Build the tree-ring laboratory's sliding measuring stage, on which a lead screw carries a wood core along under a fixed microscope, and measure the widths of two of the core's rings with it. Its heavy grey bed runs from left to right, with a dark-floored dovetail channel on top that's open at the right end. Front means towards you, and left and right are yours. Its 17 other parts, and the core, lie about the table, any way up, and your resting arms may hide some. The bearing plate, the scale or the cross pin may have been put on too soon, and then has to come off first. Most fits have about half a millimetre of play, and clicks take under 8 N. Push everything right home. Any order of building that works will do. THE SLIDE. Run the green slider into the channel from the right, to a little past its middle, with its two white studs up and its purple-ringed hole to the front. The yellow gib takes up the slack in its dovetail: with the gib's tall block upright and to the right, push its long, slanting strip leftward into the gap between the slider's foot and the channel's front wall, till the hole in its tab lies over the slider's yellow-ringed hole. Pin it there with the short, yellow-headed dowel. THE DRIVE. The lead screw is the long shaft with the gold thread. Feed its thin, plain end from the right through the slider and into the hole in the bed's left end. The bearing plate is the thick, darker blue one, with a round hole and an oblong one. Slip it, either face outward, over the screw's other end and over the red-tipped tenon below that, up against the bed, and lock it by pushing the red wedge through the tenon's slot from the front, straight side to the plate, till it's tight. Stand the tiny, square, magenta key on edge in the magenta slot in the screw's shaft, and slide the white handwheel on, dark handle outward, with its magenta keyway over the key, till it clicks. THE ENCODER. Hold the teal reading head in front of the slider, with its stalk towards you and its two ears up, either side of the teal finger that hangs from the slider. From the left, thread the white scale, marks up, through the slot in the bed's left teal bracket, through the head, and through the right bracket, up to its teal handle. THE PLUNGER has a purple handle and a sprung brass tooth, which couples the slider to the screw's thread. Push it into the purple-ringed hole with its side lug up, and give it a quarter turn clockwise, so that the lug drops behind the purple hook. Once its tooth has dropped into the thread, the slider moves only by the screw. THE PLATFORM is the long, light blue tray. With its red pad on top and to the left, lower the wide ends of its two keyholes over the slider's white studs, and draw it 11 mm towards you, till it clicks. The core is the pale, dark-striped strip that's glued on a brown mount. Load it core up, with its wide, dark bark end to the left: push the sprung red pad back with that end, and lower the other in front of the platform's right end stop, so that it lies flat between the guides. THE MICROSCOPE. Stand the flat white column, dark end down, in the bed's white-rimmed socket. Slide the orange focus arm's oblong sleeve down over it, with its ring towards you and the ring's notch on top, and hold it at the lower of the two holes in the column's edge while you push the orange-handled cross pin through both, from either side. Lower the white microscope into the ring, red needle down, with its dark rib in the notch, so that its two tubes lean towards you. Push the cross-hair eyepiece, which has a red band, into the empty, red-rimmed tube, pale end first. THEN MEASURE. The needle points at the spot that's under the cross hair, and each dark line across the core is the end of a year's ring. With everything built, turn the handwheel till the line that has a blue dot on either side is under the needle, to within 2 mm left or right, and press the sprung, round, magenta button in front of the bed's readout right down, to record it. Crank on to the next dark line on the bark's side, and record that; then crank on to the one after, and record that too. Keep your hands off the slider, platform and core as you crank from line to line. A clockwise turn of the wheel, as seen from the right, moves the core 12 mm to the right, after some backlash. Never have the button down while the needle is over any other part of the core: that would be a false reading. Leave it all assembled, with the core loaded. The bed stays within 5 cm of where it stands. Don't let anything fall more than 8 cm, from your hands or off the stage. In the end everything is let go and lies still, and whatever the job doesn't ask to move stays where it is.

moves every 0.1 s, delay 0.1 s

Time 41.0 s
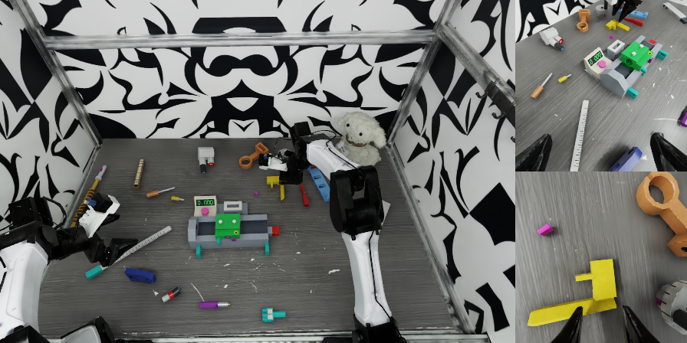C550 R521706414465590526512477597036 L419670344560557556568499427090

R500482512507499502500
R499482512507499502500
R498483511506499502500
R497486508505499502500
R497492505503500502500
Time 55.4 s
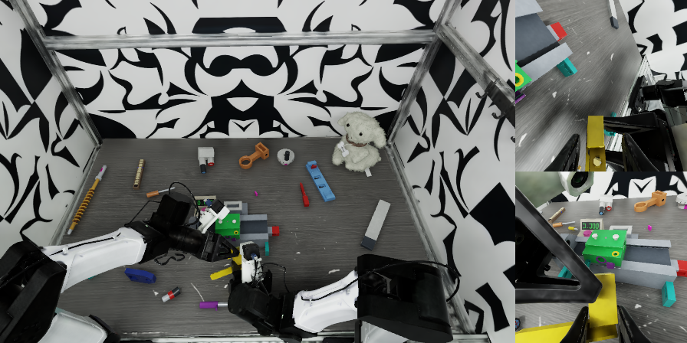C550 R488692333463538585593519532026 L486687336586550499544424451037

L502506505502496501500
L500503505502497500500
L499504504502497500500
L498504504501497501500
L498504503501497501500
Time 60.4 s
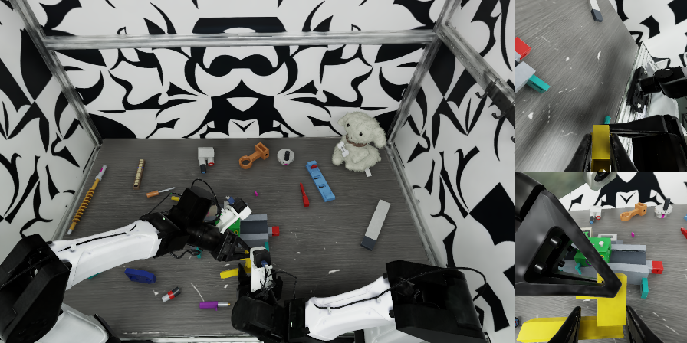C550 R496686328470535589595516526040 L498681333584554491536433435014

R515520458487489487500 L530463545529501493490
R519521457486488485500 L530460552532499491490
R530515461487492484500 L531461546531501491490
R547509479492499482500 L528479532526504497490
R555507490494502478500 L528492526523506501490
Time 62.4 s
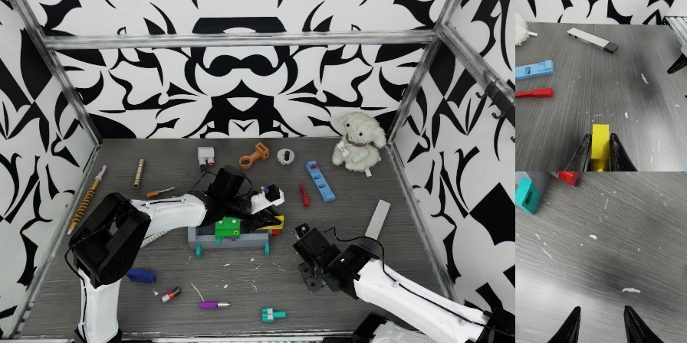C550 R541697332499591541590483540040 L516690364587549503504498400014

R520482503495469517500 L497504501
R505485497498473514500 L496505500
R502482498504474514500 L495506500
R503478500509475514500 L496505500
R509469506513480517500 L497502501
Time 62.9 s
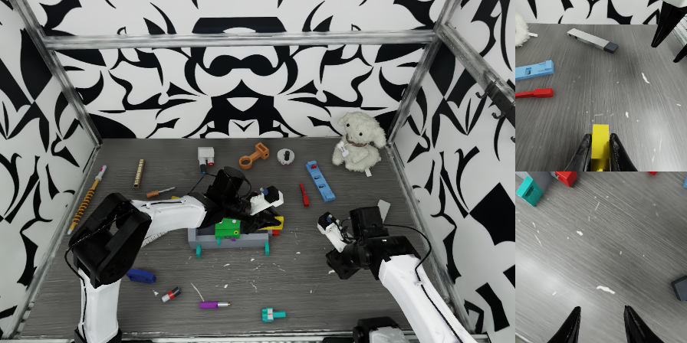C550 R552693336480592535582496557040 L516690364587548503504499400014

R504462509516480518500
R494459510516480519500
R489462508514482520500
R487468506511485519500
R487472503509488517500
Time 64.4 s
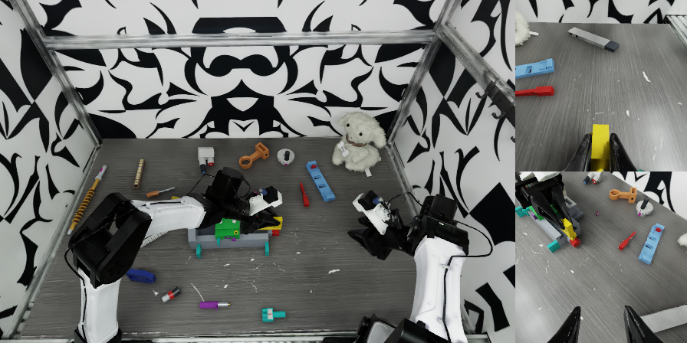C550 R561669346446563556568494573040 L515691364587549504505499400014

R492494496499498508500
R493495496498499508500
R493495496498499507500
R494496497498499506500
R495497498499499504500
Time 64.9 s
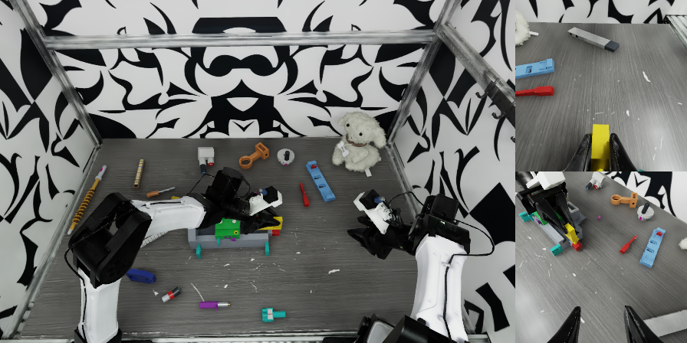C550 R561668346443560556568496573040 L515691364587549504505499400014

R497499498499499503500
hold
hold
hold
hold
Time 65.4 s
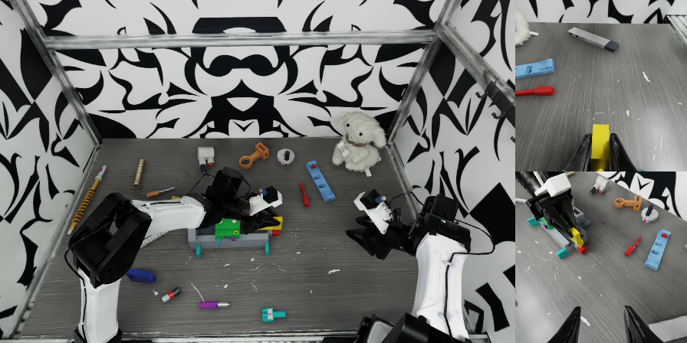C550 R559667345440559555567499574040 L515691364587549504505499400014

hold
L498504498
L496507497
L494508495501500499490
L495505497502500498490
L496500497503500497490
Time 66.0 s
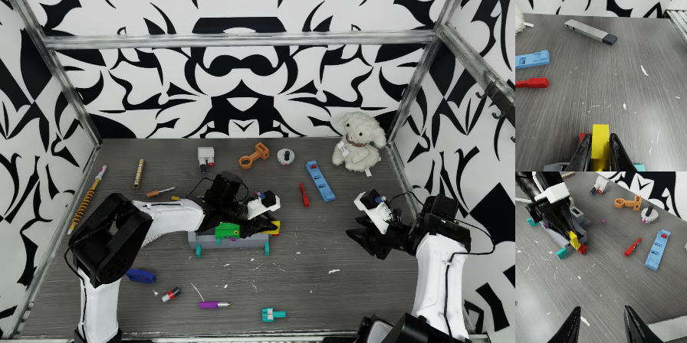C550 R559667345440559555567499574040 L513694362587550503505497400014

L496498496502500498490
L496498497
L495499496
L495499495
L495500495
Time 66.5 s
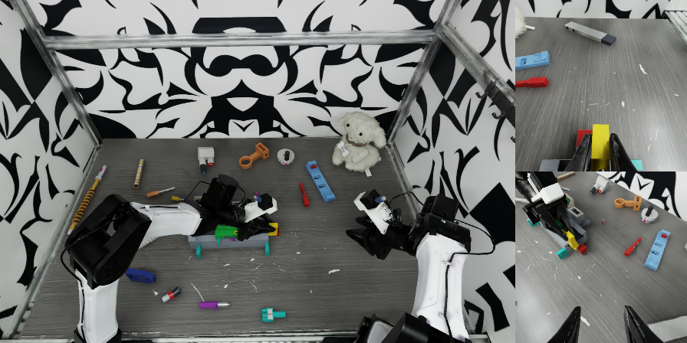C550 R559667345440559555567499574040 L512694361588548504505499400014

L495500495500499499490
L494501495
L494501495
L496501497
L498502498
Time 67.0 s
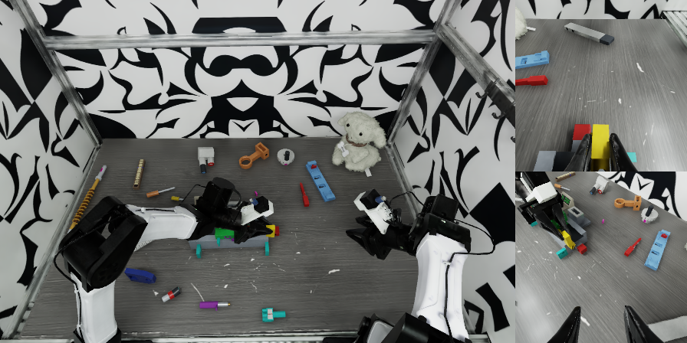C550 R559667345440559555567499574040 L510694359588547504505500400014

L499502499
L499501499
L499501499
L499502499
L499501499
L499502499
L499502499
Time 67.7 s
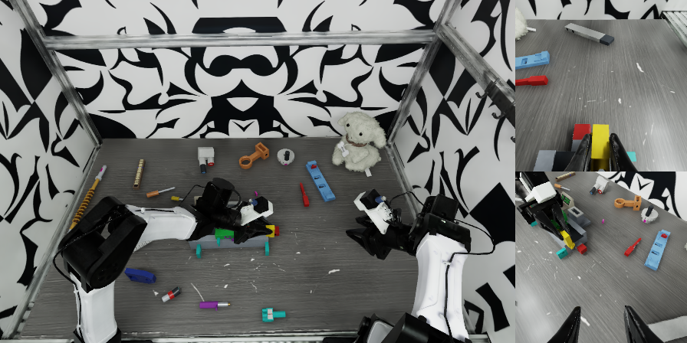C550 R559667345440559555567499574040 L510694359588547505505500400014

L499502499
L499502499
L499502499
hold
L499501499
L498501499500499501490
L497501499
L496501499
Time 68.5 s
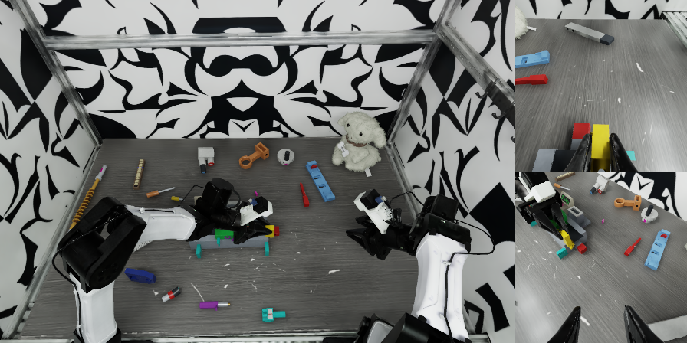C550 R559667345441559555567499574040 L509694359588547505506500400014

L496501499
L496501499
L495501499
L495501499
L494501498
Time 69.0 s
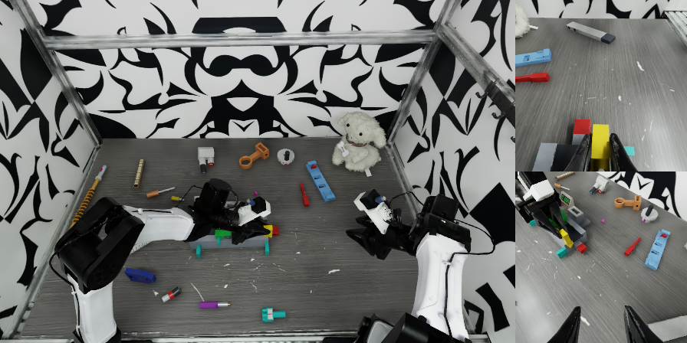C550 R559667345441559555567499574040 L508694359588547506507500400014

L493501498
L493501498
L493501498
L496501498
L498501498
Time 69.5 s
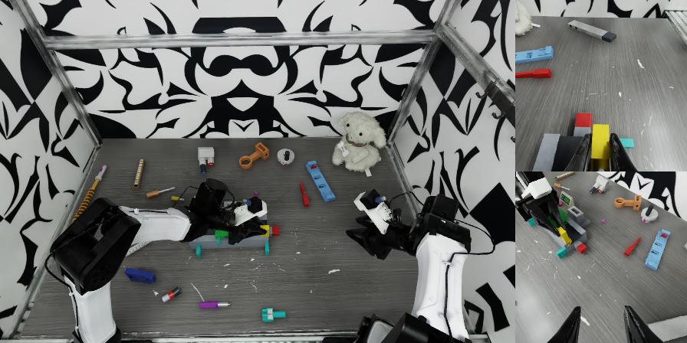C550 R559667345441559555567499574040 L505694359588547507508500400014

L499501498
L499501498
L499501498
L499501498
L499501498
hold
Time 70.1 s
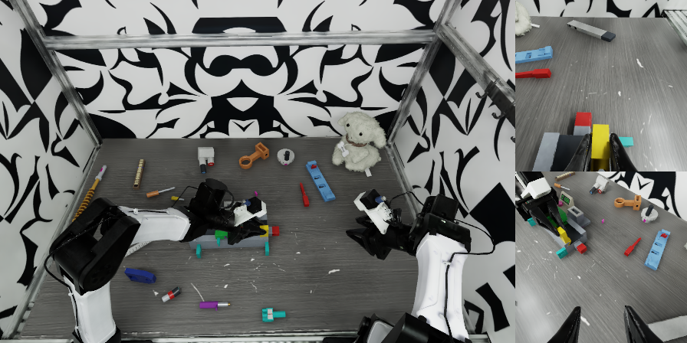C550 R559667345441559555567499574040 L505694359588547506507500400014

hold
hold
L498501499
L496502500
L494502500
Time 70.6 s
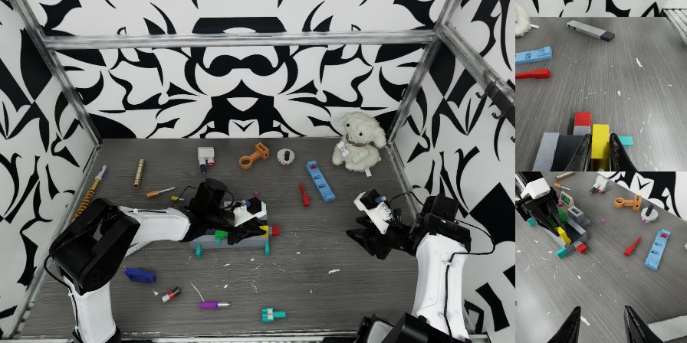C550 R559667345441559555567499574040 L505694359588547506506501400014

L493502500
L494502500
L494502500
L493502500
L492502500
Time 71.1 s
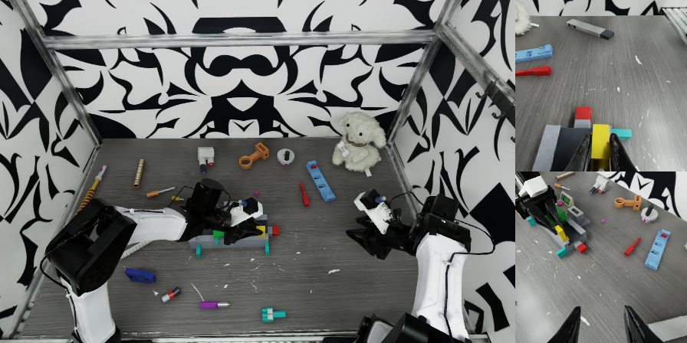C550 R559667345441559555567499574040 L503694358588547506506501400014

L492502500
L492502500
L492502500
L493502501
L493502501
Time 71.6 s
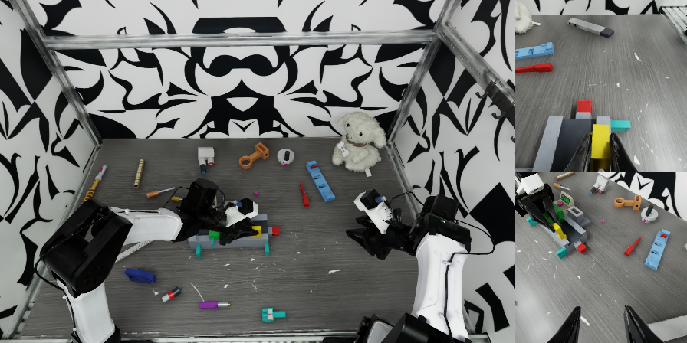C550 R559667345441559555567499574040 L500694358588547506506501400014

L494502501
L495502501
L497502501
L499502501
L500502501
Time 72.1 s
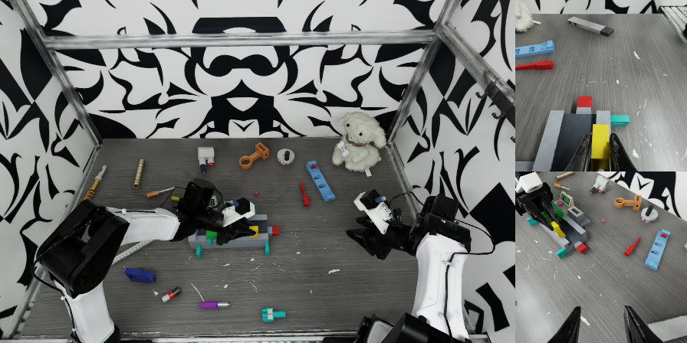C550 R559667345441559555567499574040 L498694358588547505506501400014

L500502501
L500502501
hold
L500502501
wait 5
L498502501
L496502500499499501490
L494502500
L492502500
L490503500
L489503499
L487503499
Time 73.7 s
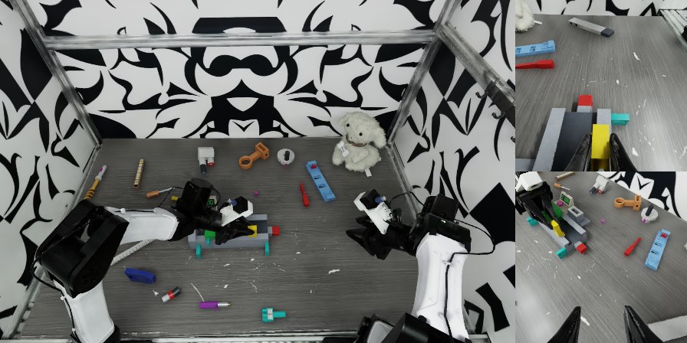C550 R559667345441559555567499574040 L497694358589546505506499400014

L486503499
L488503499501500503490
L489503498502500503490
L489503498502500503490
L489503498502500503490
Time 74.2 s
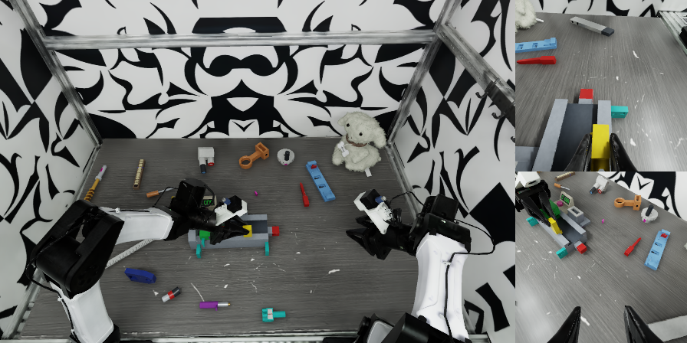C550 R559667345441559555567499574040 L493694359589546505507497400014

L490503499502500503490
L491503499502500503490
L493503499502500504490
L495503499502500504490
L496503499502500503490
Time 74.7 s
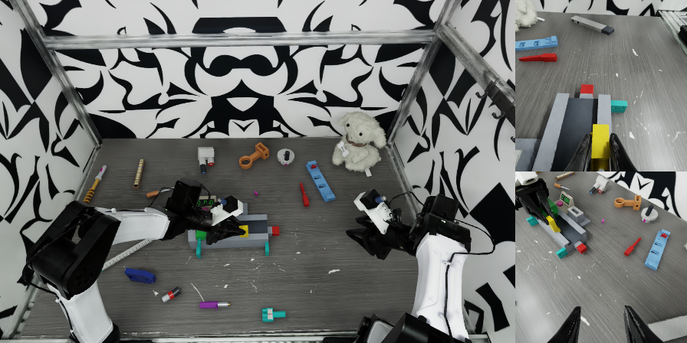C550 R559667345441559555567499574040 L491694358589546505507497400014

L496502500503500503490
L497502500503500503490
L497502500502499503490
L498502500
L498501501
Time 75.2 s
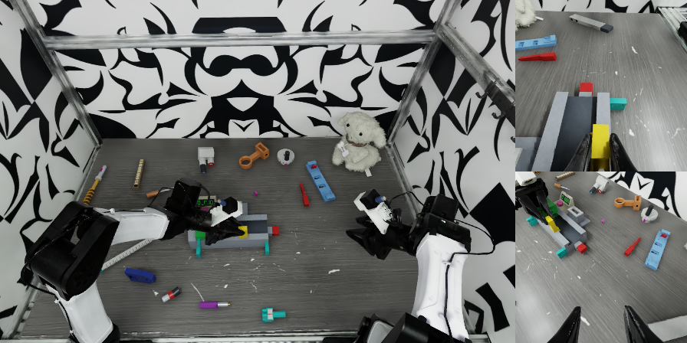C550 R559667345441559555567499574040 L490694358588547505506499400014

L498501501
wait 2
L497501501
L495502501
L495502501
L496502501
L496502501
L496502501
L496502501
L495502501
L495502501
L496502501
L496502501
L496502501
L495502501
L496502501
L496502501
L495502501
L495502501
L495502501
L495502501
L495502501
L495502501
L495502501
L495502501
L495502501
L495502501
L495502501
L495502501
L495502501
L495502501
L495502501
L495502501
L495502501499498501490
L495502501
L495502501
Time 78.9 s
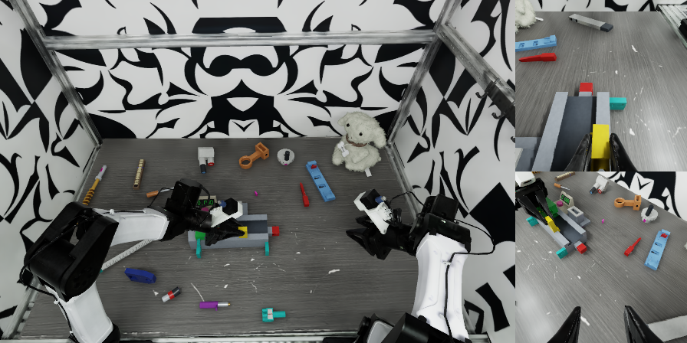C550 R559667345441559555567499574040 L490695358588547505506500400014

L495502501499498501490
L495502501498498501490
L495502501498498501490
L496502501497498501490
L496502501497498501490
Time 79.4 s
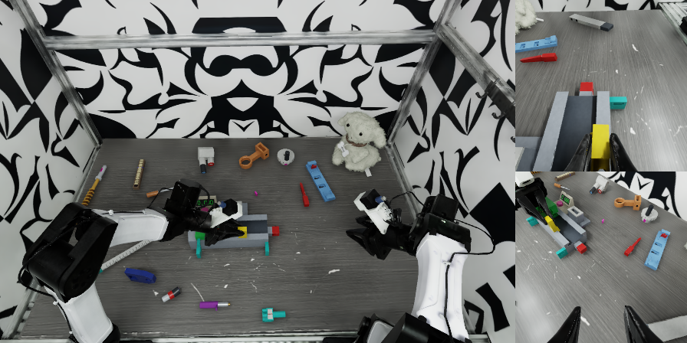C550 R559667345441559555567499574040 L490694358588547506506502400014

L496502501497498501490
L496502502497498501490
L496502501497498501490
L496502501497498501490
L496502501497498501490
L496502501497498501490
L496502501497498501490
L499501500498499500490
L501501498500501500490
L505500497502503500490
L506500497502503500490
L505500497502503499490
L506500497501503499515
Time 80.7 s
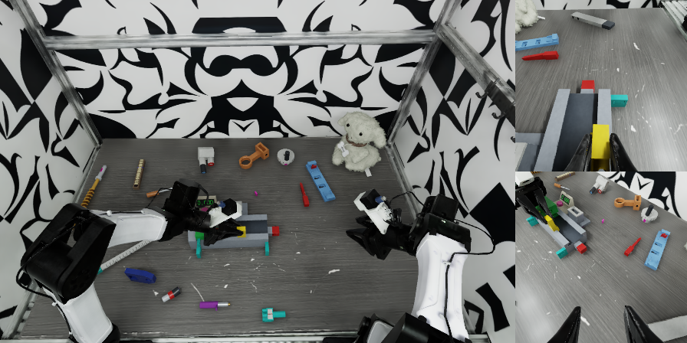C550 R559667345441559555567499574040 L489694358587548507507502400014

L506500497501503499515
L506500497501503499513
L506501498
L506501498
L505501499
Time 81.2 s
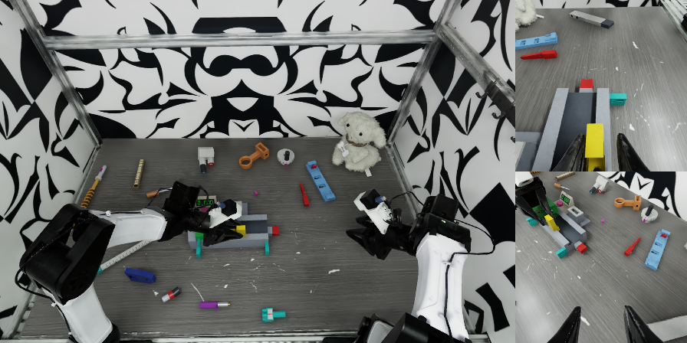C550 R559667345441559555567499574040 L489695357587549506506502400028

L505501500
L504500500
L504500500
L502500500
hold
hold
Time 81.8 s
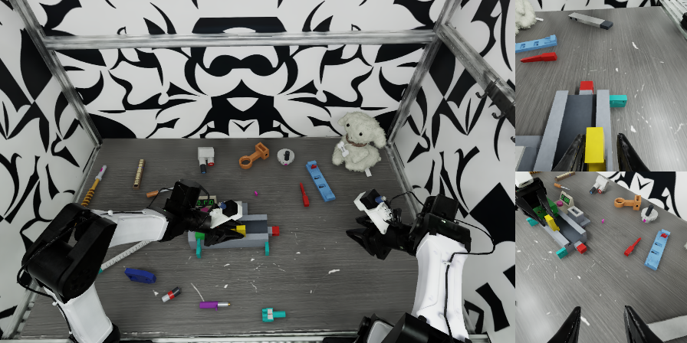C550 R559667345441559555567499574040 L490695358587548506505504400028

hold
hold
hold
hold
R488503509499494499500 L500494501
R477506518498487498500 L501489502
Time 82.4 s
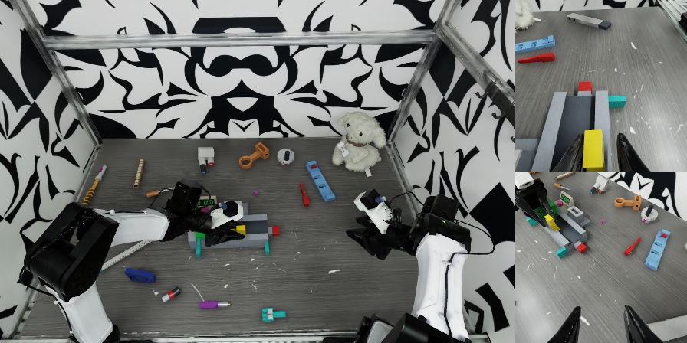C550 R559667345440559554567499574040 L490695357587548505504503400028

R478505518498487497500 L501488502
R477506522499488496500 L500481503
R474506522500488495500 L499474505503500499500
R474507521500488496500 L499471505504500498500
R472509521500488496500 L493466506506499498500
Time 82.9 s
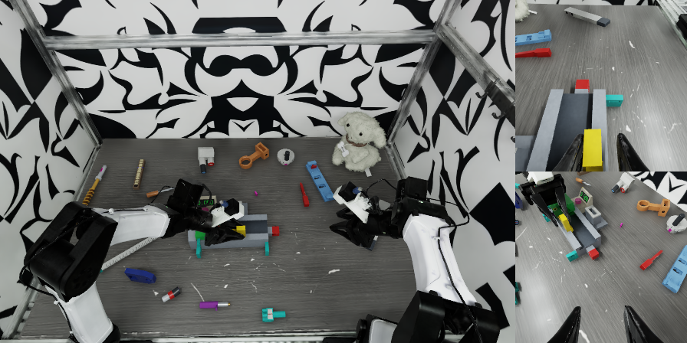C550 R548671351432562539550501587040 L490695357586551502504497400028

R470510520500489496500 L488462507508498497500
R469509519501489495500 L486460508509498497500
R465510517501488496500 L480460507509497497500
R465512516501489496500 L474461505509497497500
R465512515501489496500 L472462504509496497500
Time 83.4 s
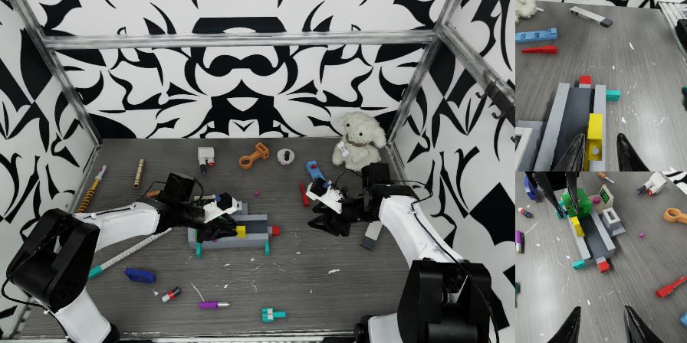C550 R535675356429566524533502594040 L484689357585553505509496400028

R463513512502490496500 L467465501509495498500
R462513511502490496500 L463470497507495499500
R464512509502490497500 L462475495506495499500
R464513509502491497500 L460478495505493499500
R464514507502491497500 L460479494505493499500
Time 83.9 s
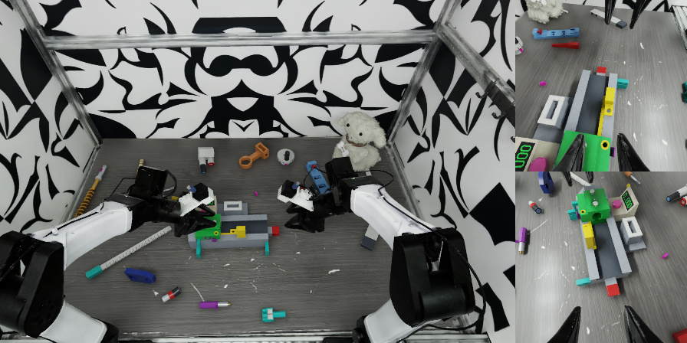C550 R520681358428569511516501599040 L469680359583554516520498402028

R464513504502492497500 L461480494505493500500
R467512503502493497500 L461480494506492500500
R471511503503494498500 L461482491505491500500
R475510503502495498500 L462484489505491500500
R476510502502495498500 L462484486505491500500
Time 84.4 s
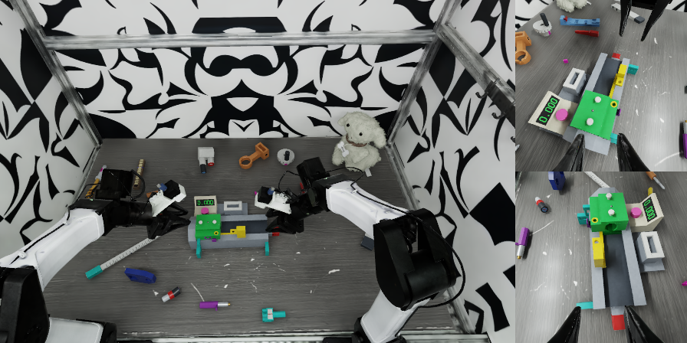C550 R507686358429571502504501600040 L452677357578556529536497407028

R476509501502495498500 L462485484505490501500
R477509500502496499500 L464486482505490501500
R484506502502498499500 L464486481504490501500
R491504504 L465488481504490501500
R496502505 L468490481504491501500
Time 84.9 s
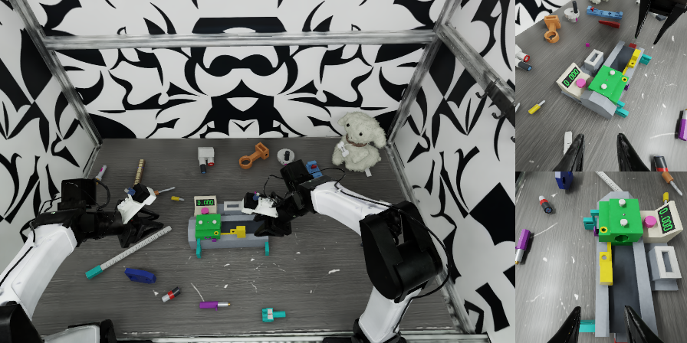C550 R500689356431572498497500600040 L435673352570558542554497416028

R496501505 L481491484504495500500
R496501504 L486491487505497500500
R496501504 L488490490505498500500
R497502503 L486489492506497500500
R498502501 L488488493507498500500
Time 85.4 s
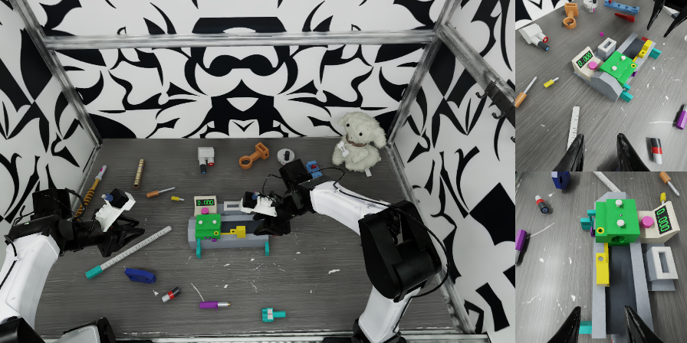C550 R499689357431572499497499600040 L426673347564560548563495423028

L491486495508499500500
L493486497508500501500
L494485498508500501500
L494484499509500501500
L492483500509500502500
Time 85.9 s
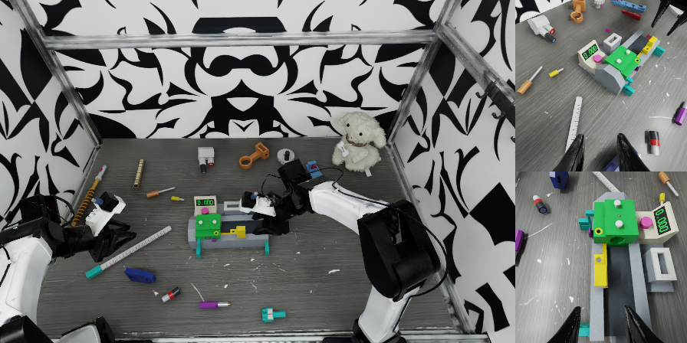C550 R499689358431572500498498600040 L420673344562560551568492427028

L494482501510500502500
L497482503510501502500
L499483503510502502500
L500483504510502502500
L500483504510502502500
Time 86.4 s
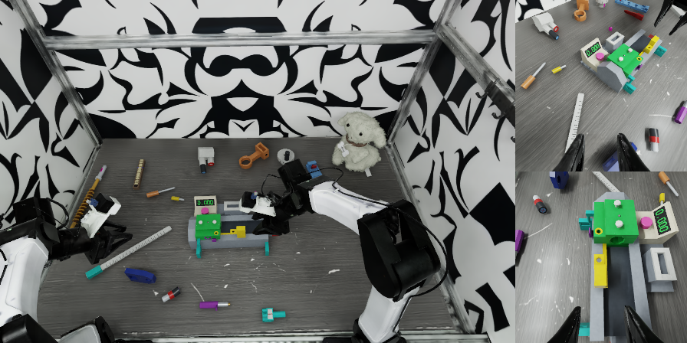C550 R498689358431572500498498600040 L419673343561560552569492428028

L499483505510502502500
L499485505509502502500
L499491503506501501500
L500497501503501501500
hold
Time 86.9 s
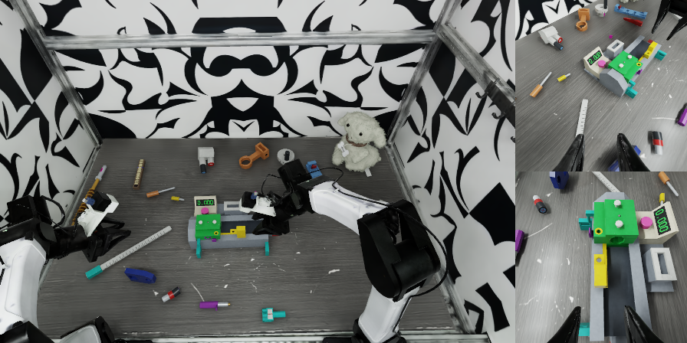C550 R498689358431572500498498600040 L419669344561557555568498427028

hold
hold
hold
R494507499499498500500
R488512499
